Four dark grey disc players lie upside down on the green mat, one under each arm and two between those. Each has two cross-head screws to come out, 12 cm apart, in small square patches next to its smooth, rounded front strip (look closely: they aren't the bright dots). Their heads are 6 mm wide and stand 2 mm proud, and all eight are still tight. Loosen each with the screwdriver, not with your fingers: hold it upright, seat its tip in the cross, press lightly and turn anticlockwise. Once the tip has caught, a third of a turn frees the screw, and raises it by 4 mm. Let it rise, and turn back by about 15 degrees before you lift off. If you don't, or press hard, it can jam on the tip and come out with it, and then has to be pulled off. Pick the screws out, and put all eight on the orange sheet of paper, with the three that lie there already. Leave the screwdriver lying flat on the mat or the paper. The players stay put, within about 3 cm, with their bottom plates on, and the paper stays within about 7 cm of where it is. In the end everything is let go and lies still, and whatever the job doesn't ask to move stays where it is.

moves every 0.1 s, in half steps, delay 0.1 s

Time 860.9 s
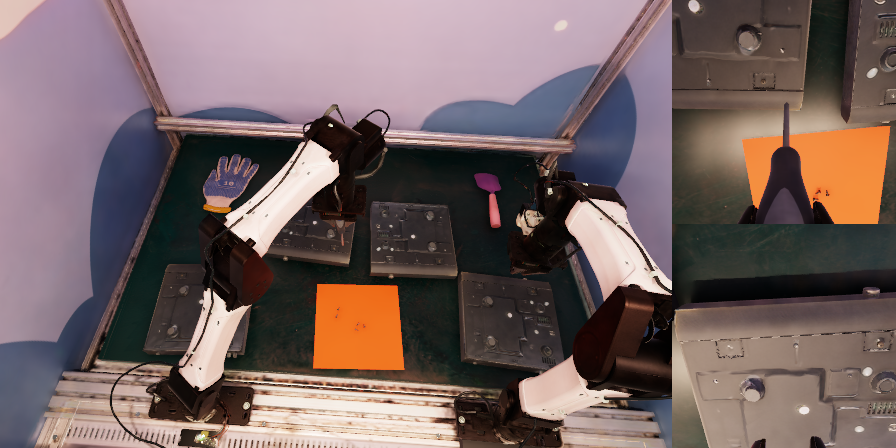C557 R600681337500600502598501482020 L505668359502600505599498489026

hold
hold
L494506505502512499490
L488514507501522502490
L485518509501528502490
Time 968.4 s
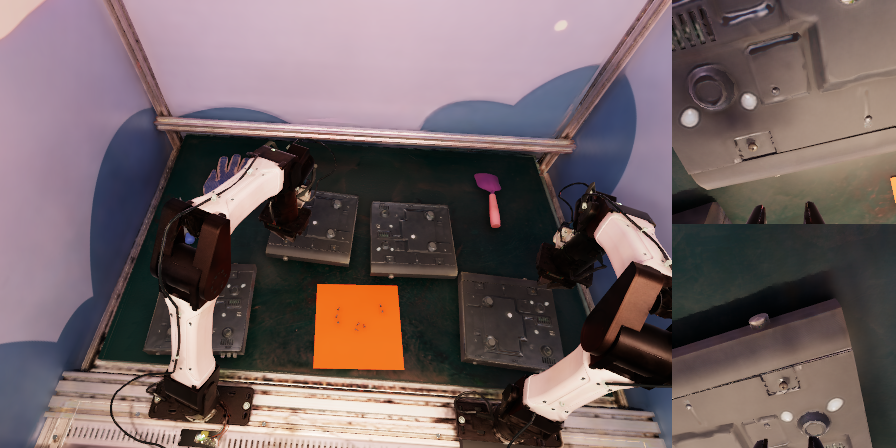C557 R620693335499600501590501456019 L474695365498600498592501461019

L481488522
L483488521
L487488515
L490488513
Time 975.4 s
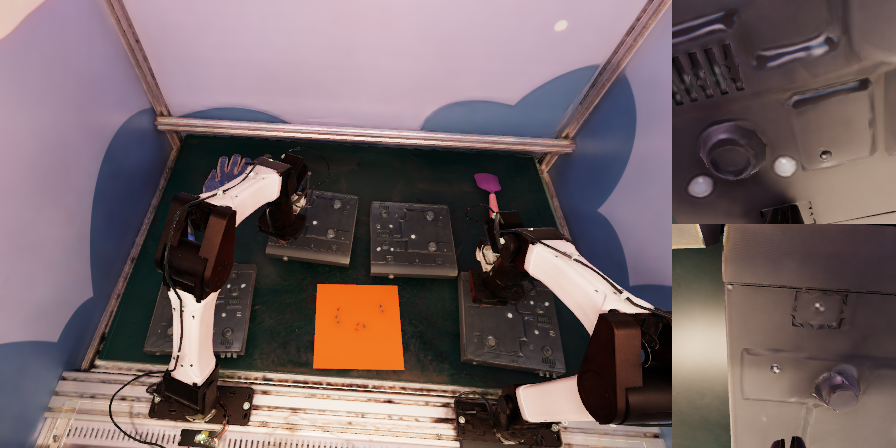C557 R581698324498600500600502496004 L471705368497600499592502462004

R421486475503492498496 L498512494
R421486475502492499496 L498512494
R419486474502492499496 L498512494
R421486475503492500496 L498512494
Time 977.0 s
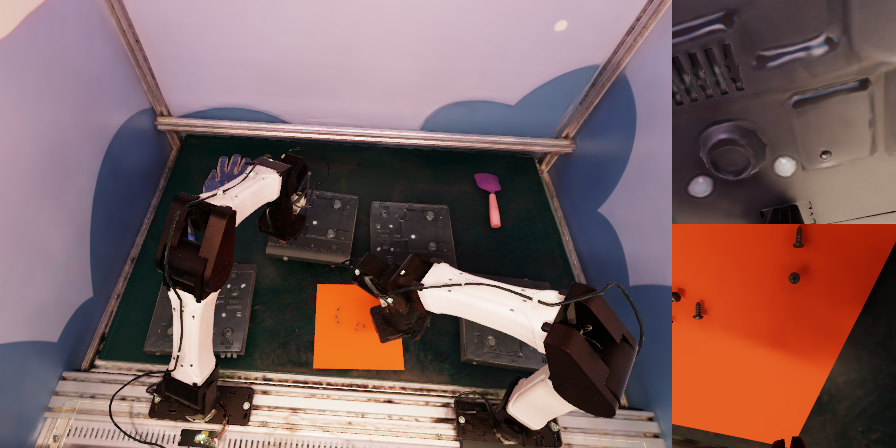C557 R533701308501600498595500530004 L471705368497600499592502462004

R475558510506474505496 L498512494
R483548508506478505496 L498512494
R486542508505484504496 L498504494
R481530512508488507496 L498498494
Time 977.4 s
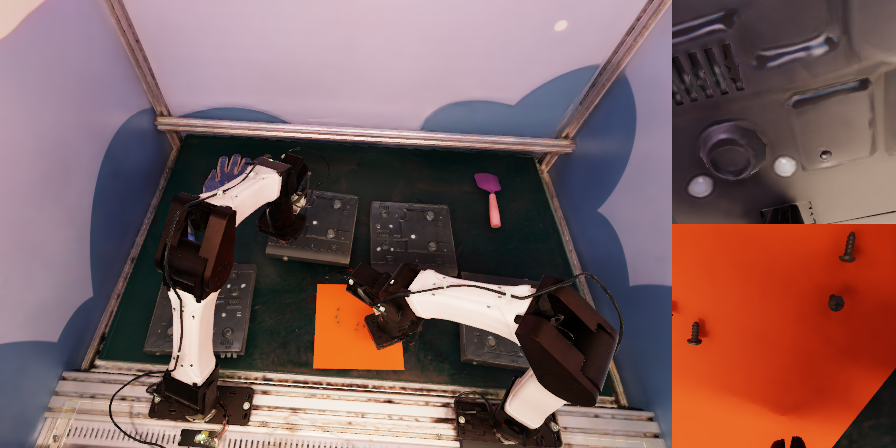C557 R532710308501600498593500538004 L471705368497600499592502462004

R483518511508492507496 L498486494
R489510506505494504496 L498476494
R489500506505494504516 L501460494
R489498506504494502516 L502446496499500498497
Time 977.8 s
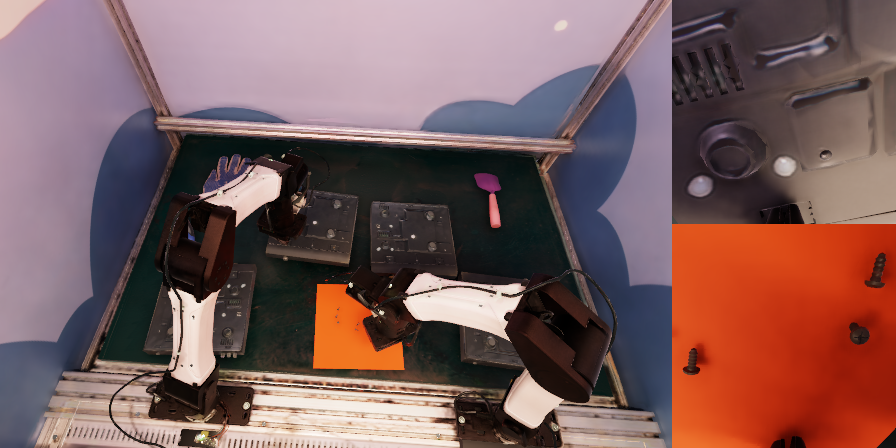C557 R531712309499600499592501539006 L471705368497600498592502462004

R491468505504494502513 L505446494
R494438502503494500500 L508454491502502499497
R495416504 L509460488
R497406510505504504500 L529460472
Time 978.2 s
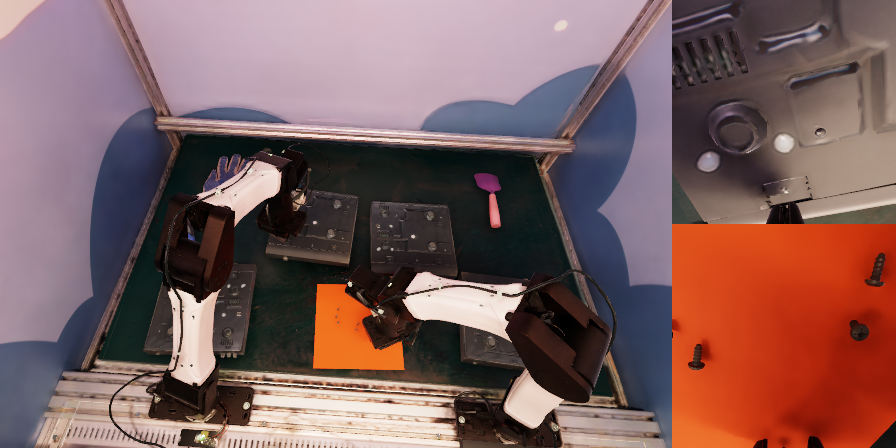C557 R531710309500600498592501539019 L471702368496600496592502462004

R508410507505512504500 L551458455503502498497
R514436502503512500500 L550458459505502496497
R524450505502514499500 L556460452505502496497
R530458512502518499500 L557464449505498496497
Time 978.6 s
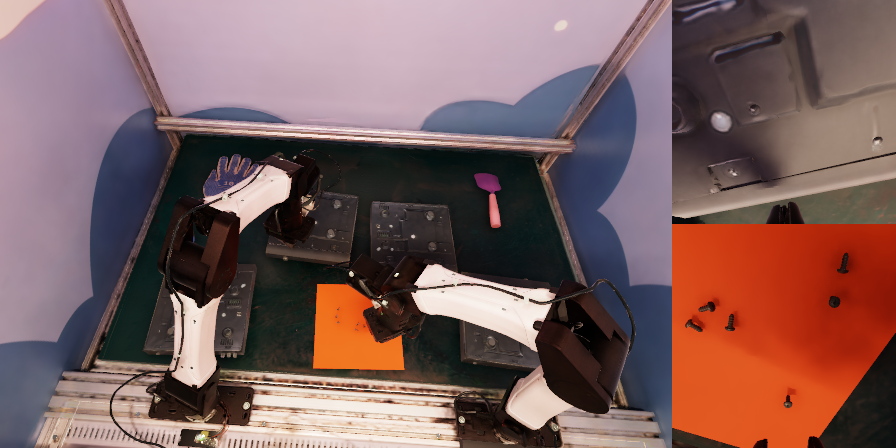C557 R531701309499600499593501537019 L478701362495600496591503459004

R532456518504520502500 L560468444505498496497
R547454525505520504500 L569466439506498495497
R562454531505518504500 L572466440508498494497
R573458530504518502500 L569466445508496494497
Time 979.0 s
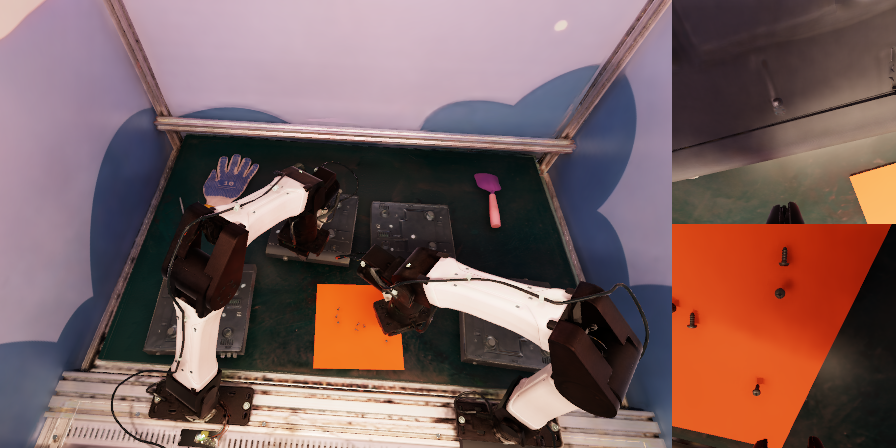C557 R536698312499600499596501528019 L485701354494600495590503457004

R582466525503514500500 L570468446508496494497
R584470521502512499500 L570470444508494494497
R580470519502510499500 L566470444506494495497
R580470522502510499500 L567468443505494494497
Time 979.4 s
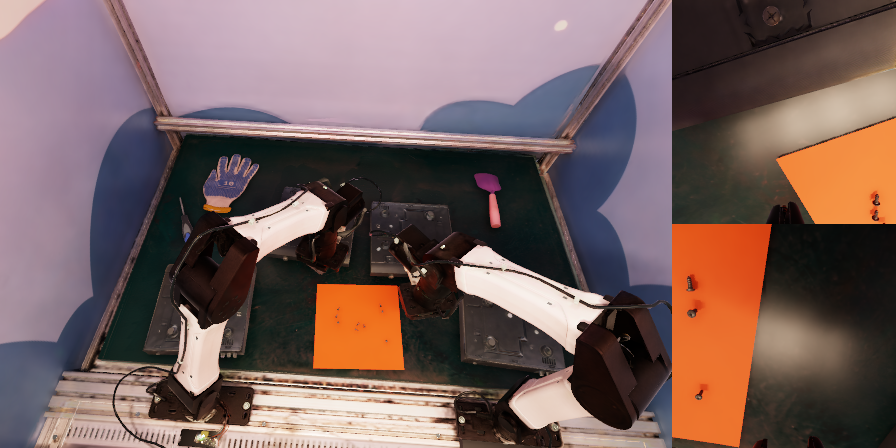C557 R550694319498600501599502514019 L497701343493600496590504456004

R581470521502510499500 L567468443507494492497
R580470519502508499500 L565468447507494492497
R580470519502508499500 L554472459504496492497
R580468522502508499500 L541476471504496492497
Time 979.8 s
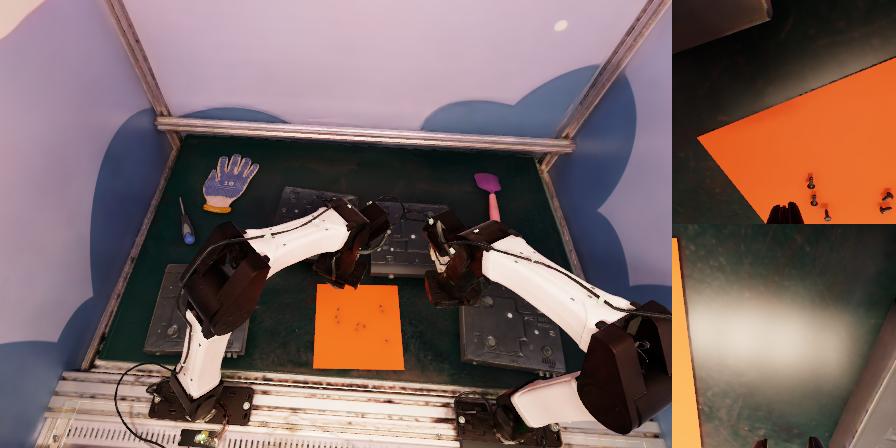C557 R563691323498600500600501505019 L506701334493600497589505455004

R575466523502508499500 L532480483504496492497
R574462527504508499500 L529490488504496492497
R574458531506508501500 L529498488504498492497
R572462531506508501500 L524504489502500493497
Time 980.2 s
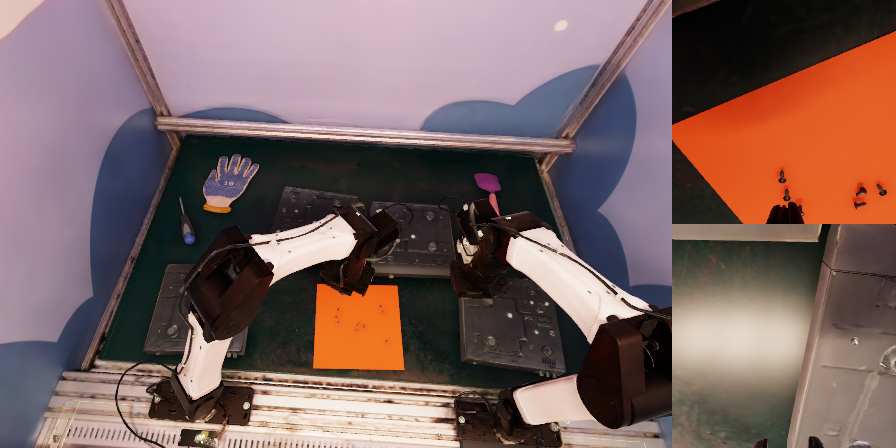C557 R574690326499600500600501497019 L508701333494600498590504457004

R574464531504508499500 L516526488
R574466531502508499500 L511544489
R570470529500506500500 L510554490
R573470530500508500500 L514546492
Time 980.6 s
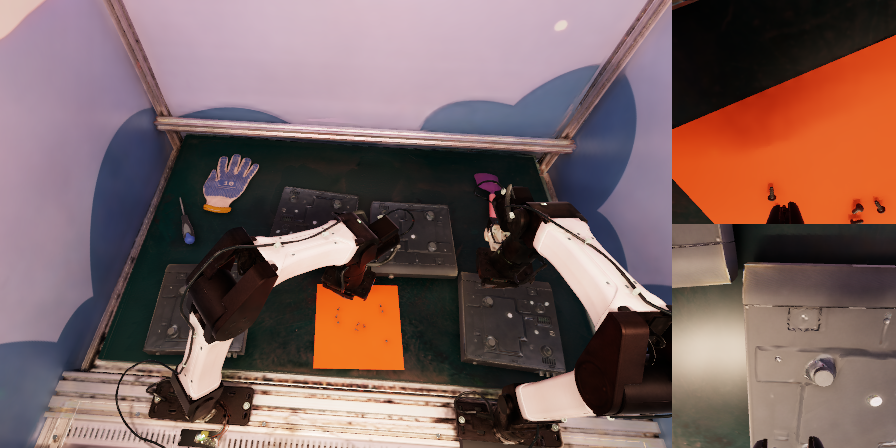C557 R588686332499600502599502487019 L508707332494600498590504457004

R575470528500508500500 L516534495
R572470528500508500500 L518520497504502495497
R546474517 L515510496
R518480507 L512504493
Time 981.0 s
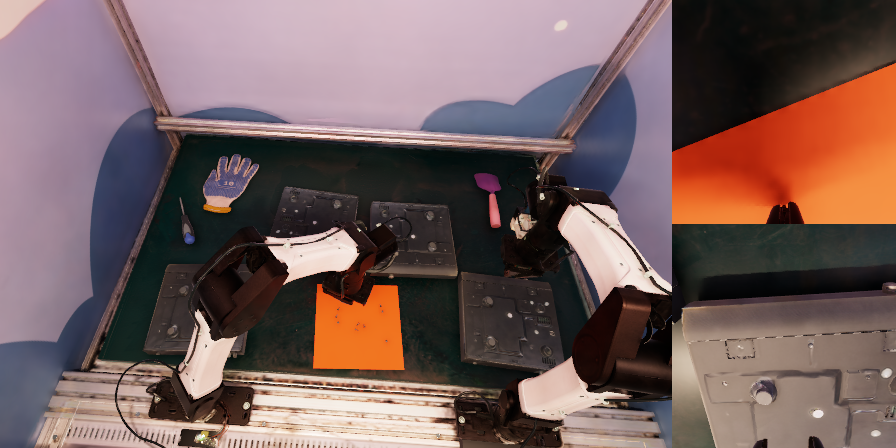C557 R600683337499600502598502479019 L509712332495600499590503457004

R502484499 L510500493500500497517
R500484500 L508500491499500498517
R500484503 L505500491499500498513
R500484503 L505498491
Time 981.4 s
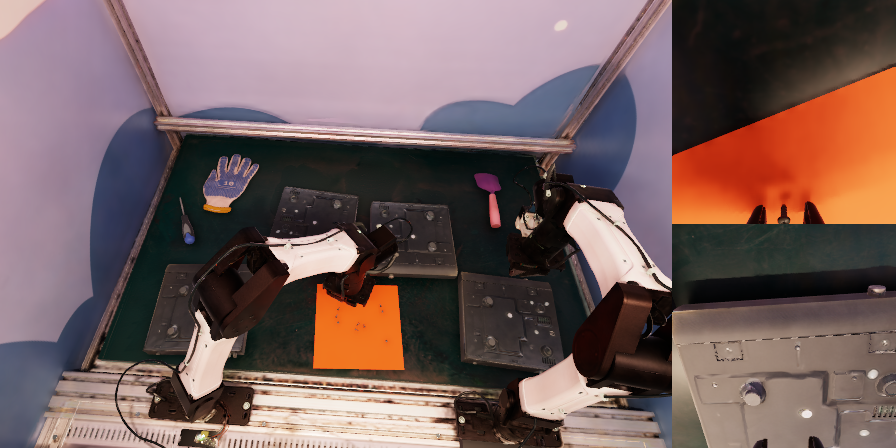C557 R600683336499600501598502481019 L510712332496600499590503456019

R500486503 L505498491
R500492500 L504498495
R500496500 L502468496
L500438500
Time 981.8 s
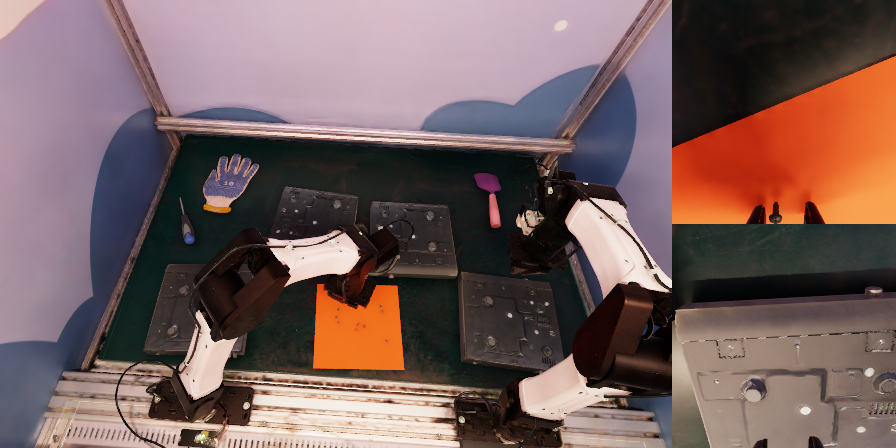C557 R600682337499600501598501481019 L510712331496600499590503456019

L504418502
L503408510503504498500
L498410514502510496500
L490422523502514499500
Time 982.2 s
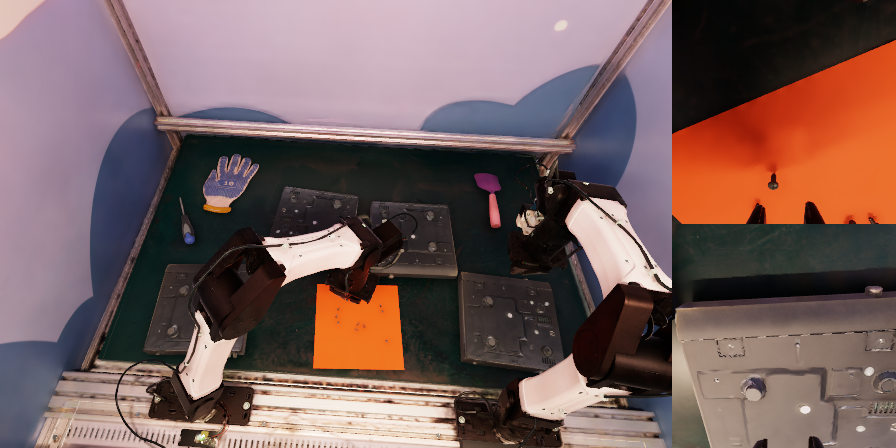C557 R600681337499600501598501481019 L511706332495600498590504456019

L484432532502518499500
L475444557502518496500
L469456577502516499500
L470468576502516499500
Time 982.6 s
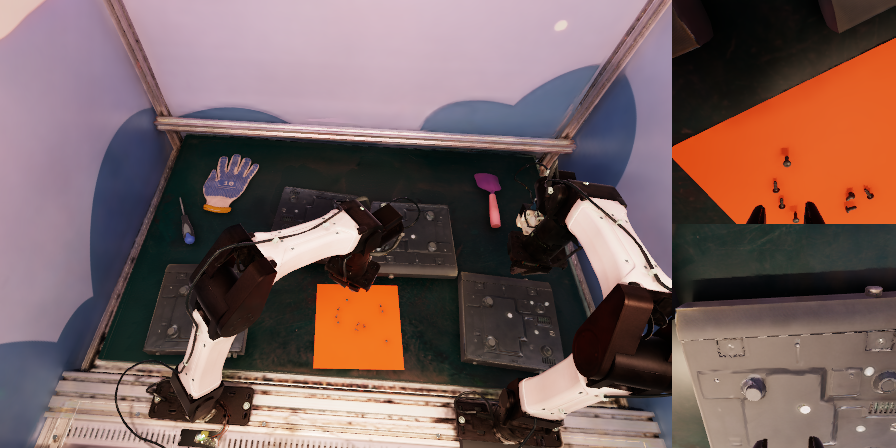C557 R600681337499600501598501481019 L510698337496600499587503451019

L473478579500516500500
L471488570497518502500
L474486571497518502500
L476486551498514501500
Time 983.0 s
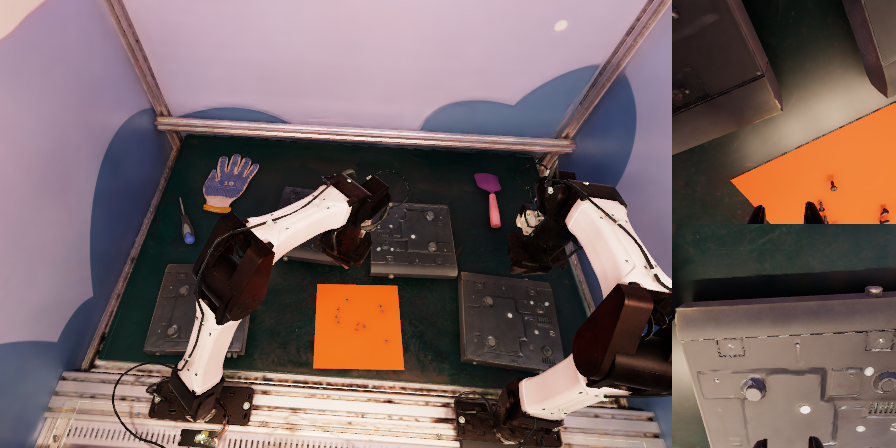C557 R600681337499600501598501481019 L507696352497600500584502447019

L480486540498514501500
L483486533498514501500
L486486538498512501500
L484488535500510500500
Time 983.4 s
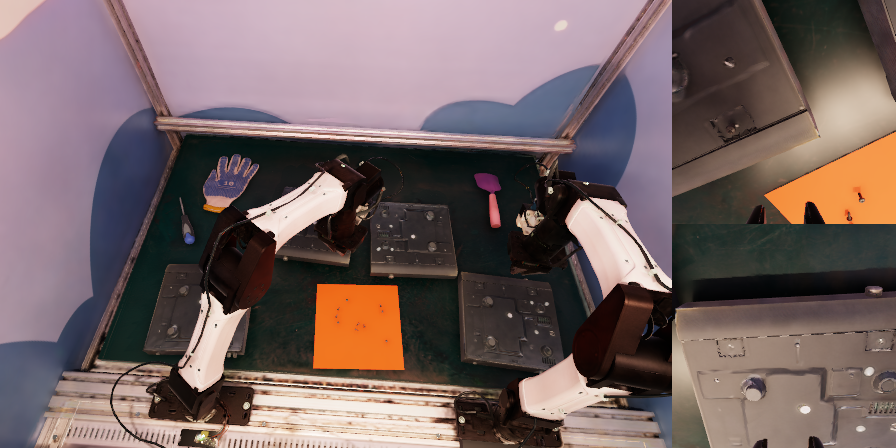C557 R600681337499600501598501481019 L505695357497600499582502442019

L482490532498508501500
L484490525498506501500
L488490524500506500500
L487490523
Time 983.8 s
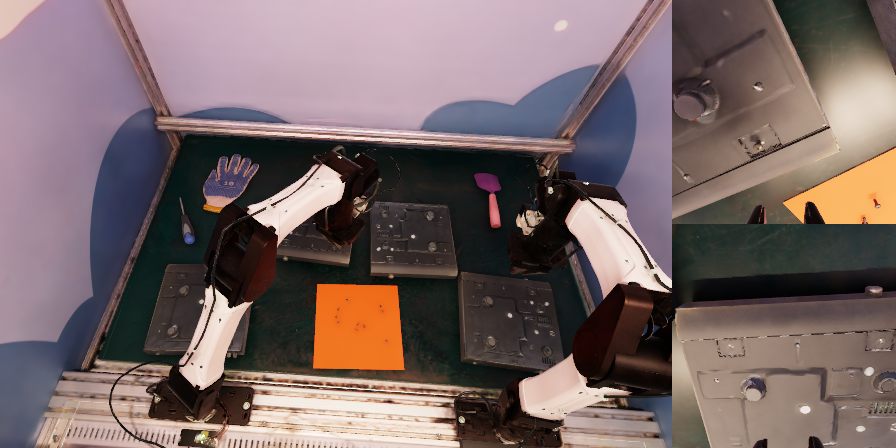C557 R600681337499600501598501481019 L504694361497600499581502441019

L487490523
L488490524500506500500
L491490517
L491492512
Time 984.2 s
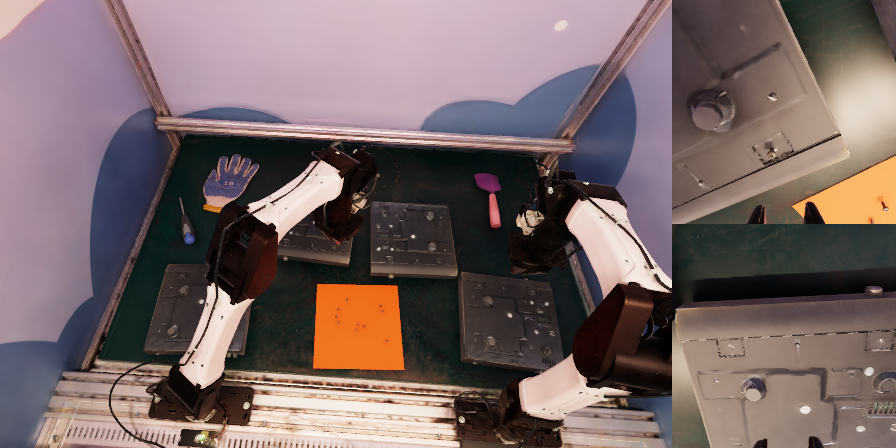C557 R600681337499600501598501481019 L503694363497600499580502440019

L490492507
L492492506
L493492508
L493492508
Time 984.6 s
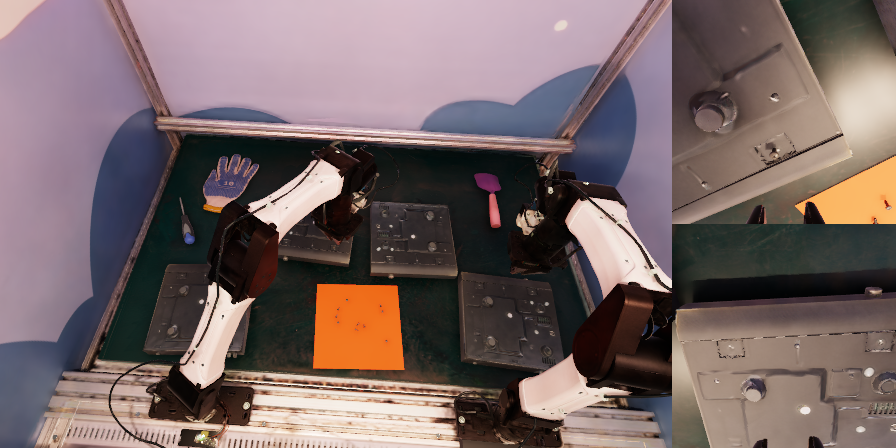C557 R600681337499600501598501481019 L503694363496600498579502439019

L495492509
L495494506
hold
hold
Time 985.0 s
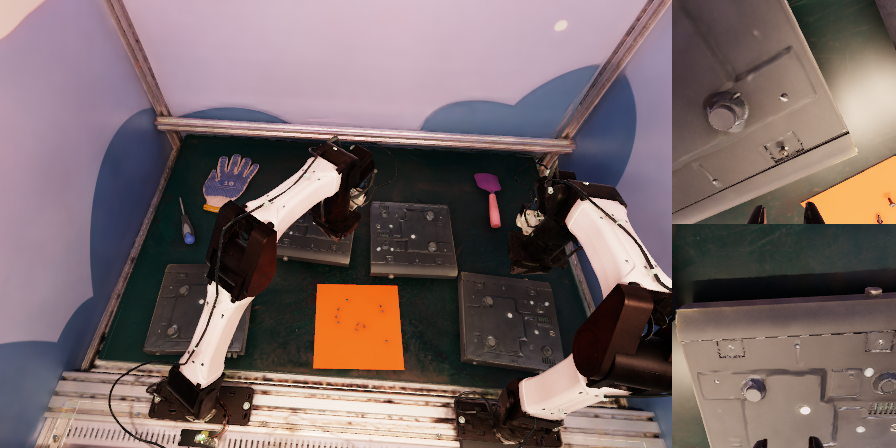C557 R600681337499600501598501481019 L502693365497600499579502439019

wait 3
L502524499
L500540497
L499554496
L502540499
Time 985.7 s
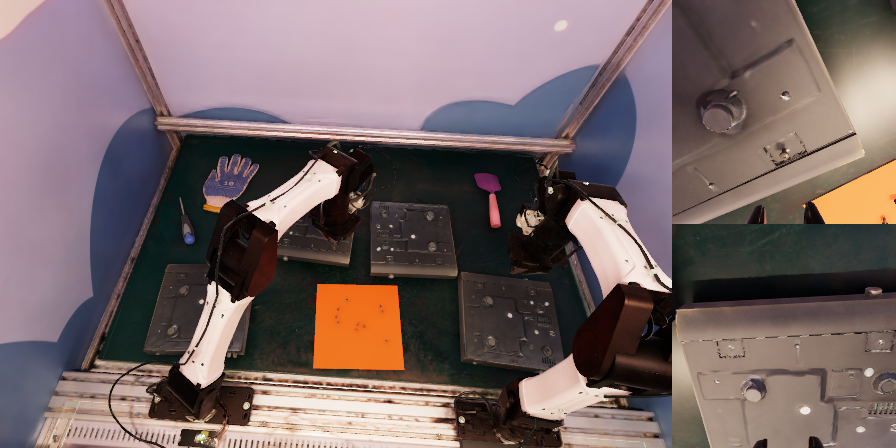C557 R600681337499600501598501481019 L501698363495600496579502438019

L506528505505498496500
L508524507506498495500
L505526504
L504524502
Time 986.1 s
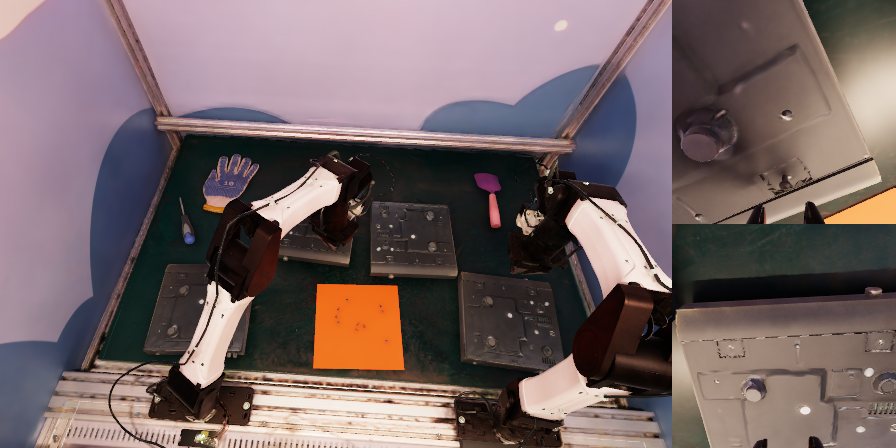C557 R600681337499600501598501481019 L501702363495600497579502438019

L505514504
L506512505
L504514502
L503514500
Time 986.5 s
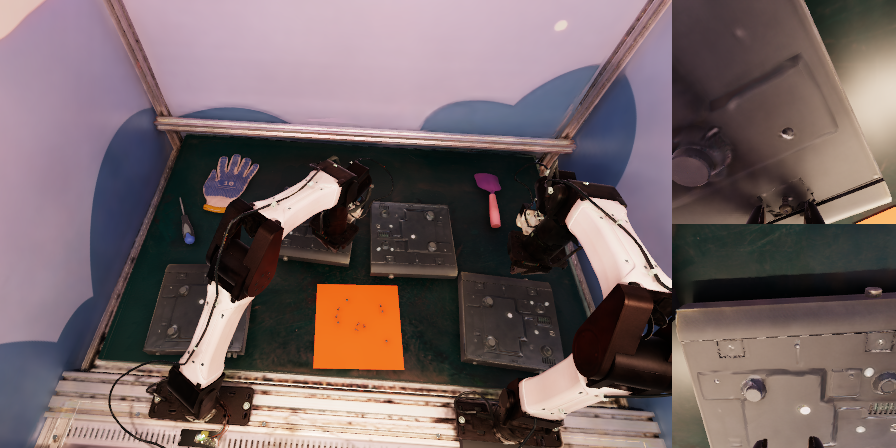C557 R600681337499600501598501481019 L501705364496600498579502439019

L502514499
L502512499
L502512499
L502512499
L502512499502500499489
